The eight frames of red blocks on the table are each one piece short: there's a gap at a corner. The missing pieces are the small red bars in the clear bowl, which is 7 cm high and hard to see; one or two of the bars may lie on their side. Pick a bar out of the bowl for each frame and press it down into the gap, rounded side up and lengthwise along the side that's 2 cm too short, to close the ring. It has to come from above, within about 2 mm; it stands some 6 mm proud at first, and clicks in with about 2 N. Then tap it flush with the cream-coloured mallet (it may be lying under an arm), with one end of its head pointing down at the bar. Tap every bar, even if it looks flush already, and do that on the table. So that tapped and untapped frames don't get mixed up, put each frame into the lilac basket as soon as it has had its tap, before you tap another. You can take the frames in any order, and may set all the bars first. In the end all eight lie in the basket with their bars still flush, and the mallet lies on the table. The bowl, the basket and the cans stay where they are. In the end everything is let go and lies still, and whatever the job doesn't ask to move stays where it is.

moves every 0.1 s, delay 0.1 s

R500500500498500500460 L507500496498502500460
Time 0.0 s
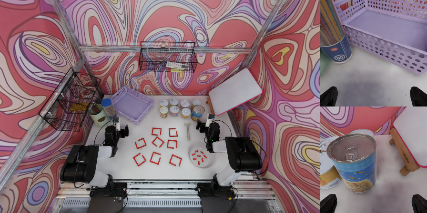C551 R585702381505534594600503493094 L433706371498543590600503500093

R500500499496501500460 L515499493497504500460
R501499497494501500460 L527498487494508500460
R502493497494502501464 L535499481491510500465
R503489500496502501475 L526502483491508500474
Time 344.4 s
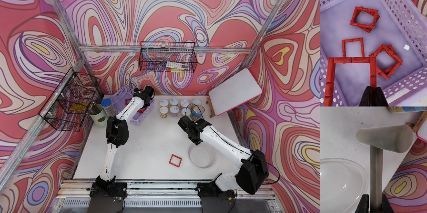C551 R566684342545580539558440556012 L462695409466581548585505552007

R487503479503496503490 L476508520504493498494
R486506472503494502490 L473512524505493498494
R483505469503493503490 L471520524504494498494
R485506467503493502490 L471525523504496498494
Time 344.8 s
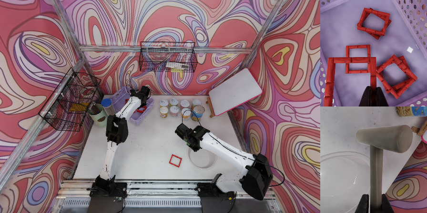C551 R562687334541580543554441560012 L454702413463581545581505558007

R487506470503494502490 L478524520504499499494
R487508468502494502490 L486525516504501499494
R487509466502493502490 L492524515504502498494
R489508471502494502490 L496518514504502498494
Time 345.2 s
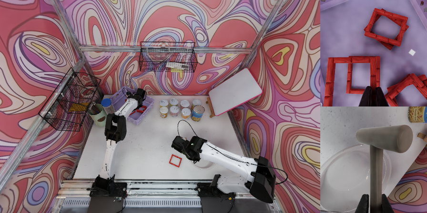C551 R557690324536580547547440566012 L447712417460580544579505561007

R490510470502494502490 L497514512504502498494
R489511468502493502490 L497512511503501498494
R490510470501493502490 L498508509503501498494
R489512470501492502490 L498503508503501498494
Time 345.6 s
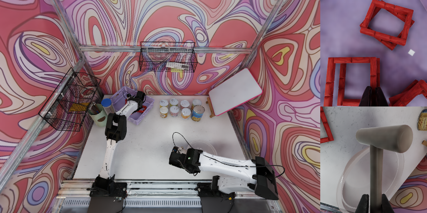C551 R552695314530580552537440570012 L446718418461580545579504561007

R489515470500490503490 L498499506502501498494
R493512477500493502490 L497497506
R493515481500497503490 L497497506
R492517485500500504490 L497497506
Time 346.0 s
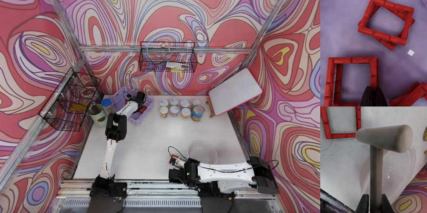C551 R550699305524579556527439575012 L446719419461580546579504561007

R493516487 L498497505
R494517491 L498497504
R495516496500502503490 L499497503
R496517497500502503490 L501497501
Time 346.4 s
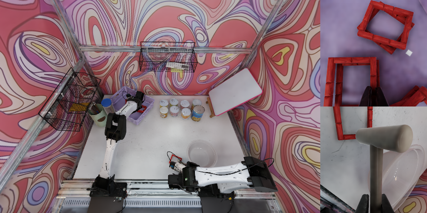C551 R549704302523579556527439575012 L445719420463580547580502560007

R496512497 L503498500
R495510497500501503490 L503497500
R495509498 L503498500
R497511498 L502497500
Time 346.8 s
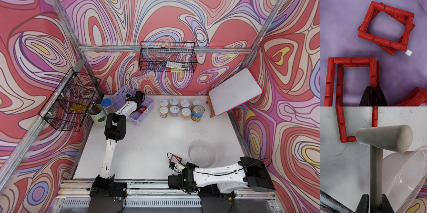C551 R549707302523580556528439574012 L445719420463580547580501560007

R497510498 L501498500
R497510497 L500497500
R496510497 L500498500
R497507498
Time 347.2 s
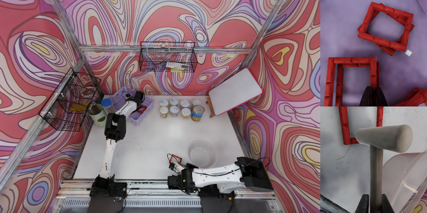C551 R549710302523580556528439574012 L445719420463580547580501560007

R497504498
R497502498
R498502498
R499501498
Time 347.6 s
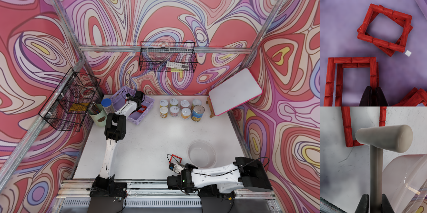C551 R548712302522580556529440574012 L445718421463580548580501560007

R500501498
R500501498
hold
hold
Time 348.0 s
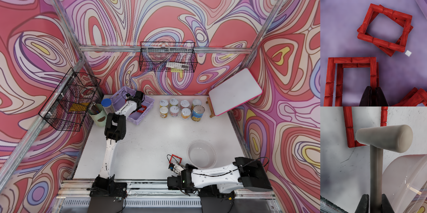C551 R548712302522580556529440574012 L445718420463580547580501560007

hold
hold
R499501500 L500500499500500501516
R499501501 L500500499500500500517
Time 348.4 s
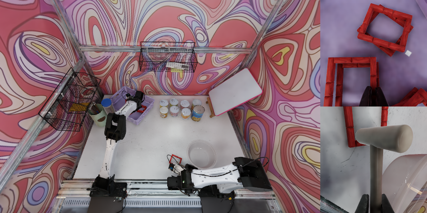C551 R548712302522580556530440574012 L445718420463580547580501560008

R499502501 L500495499500500500513
R499502501 L500489499
L501482499
R499501501 L501475500
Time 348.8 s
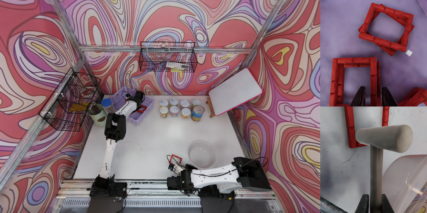C551 R548713302522580556530440574012 L445718420463580547580502560022

R499501501 L503469498
R500502501 L504466495
L509459488
R500502500 L514450483
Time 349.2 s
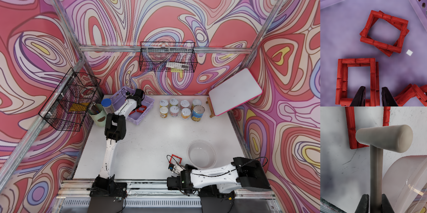C551 R548713302522580556530440574012 L445714420462581546580503560022

L512453486
L516453482504504499506
L518458476504508499506
R500501501 L515468476502508499500
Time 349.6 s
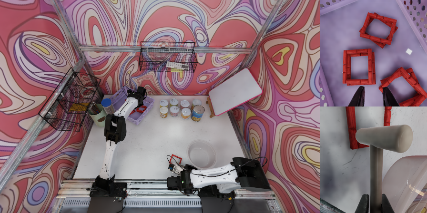C551 R548713302522580556530440574012 L450704415464581546582504558026

L521472476503511499500
R500501500 L525476476504513498500
R500501500 L522483477502512498500
L527481477503513497500
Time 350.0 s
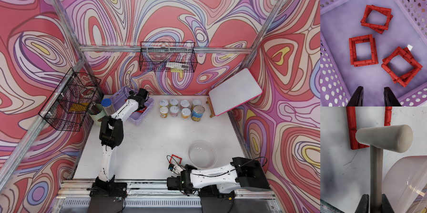C551 R548714302522580556530440574012 L455699405467581548587506550028

R500501500 L530481477505514496500
L526485477504513496500
R500501500 L529486475504513496500
R501502500 L530486476504513496500
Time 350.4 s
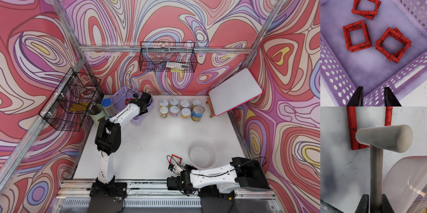C551 R548714302522580556530440574012 L463696397473581552592506539028

L526489477503511496500
L529491475503512496500
R499501500 L529493473503512496500
L525494475503511496500
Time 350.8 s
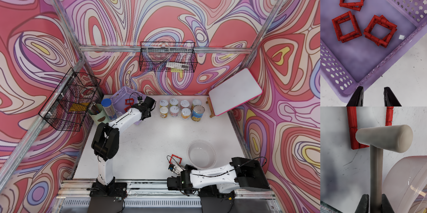C551 R548714302522580556530440574012 L470696388479581555596506528028

L528494474503512495500
R500501500 L529495473503512495500
L526496476502510495500
R500501500 L529497474502511495500
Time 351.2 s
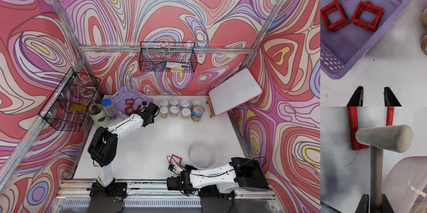C551 R548715302522580556530440574012 L478697379485581557598506517028

R500501500 L529498472502511495500
L524499474502510496500
R500502500 L527499473502511496500
L528500473502511495500
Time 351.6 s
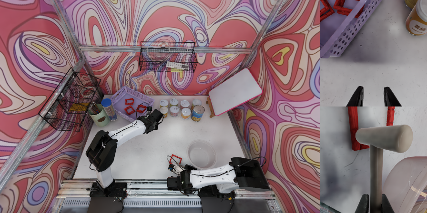C551 R548715302522580556530440574012 L486699370492581558600505507028

L524500475502510495500
R500501500 L526502473502511495500
L527503472502512495500
R500501500 L524502476502511495500
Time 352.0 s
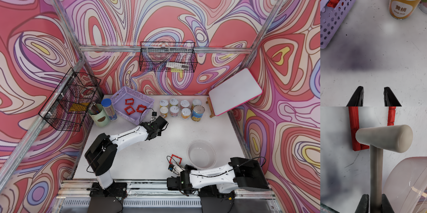C551 R548715302522580556530440574012 L493701361498581559600505496028

R500501500 L527504474501512495500
R500502500 L528504473501513495500
L525504475501511495500
R502505498498500499490 L526506473501514495500
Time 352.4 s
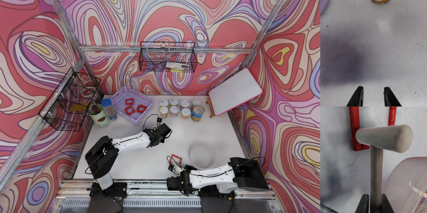C551 R548716302522580556530440574012 L500705353505581559599505484028

R503508497497500498490 L526507474501514495500
R503508497497500498490 L520504480501512495500
R502507496497500499490 L521503482501512495500
R500500500500500500490 L500500500500500500500
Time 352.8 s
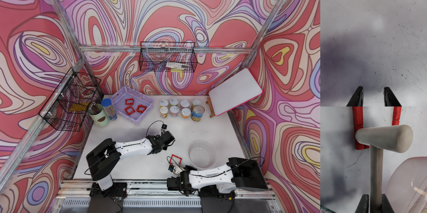C551 R548717301523580555529440575012 L507709345512581557596505472028

L500500500500500500500
hold
hold
hold
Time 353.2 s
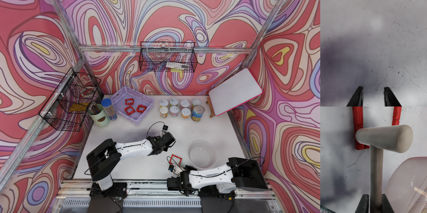C551 R548717301523580555529440575012 L507709344513581557595506470028

R500495500 L495500494
R500490500 L489500488
R498482497498500501490 L480501477
R496474495496500503490 L474498469
R494475495495500504490 L480494473501499497500
R500468497491499505490 L481494474502499497500
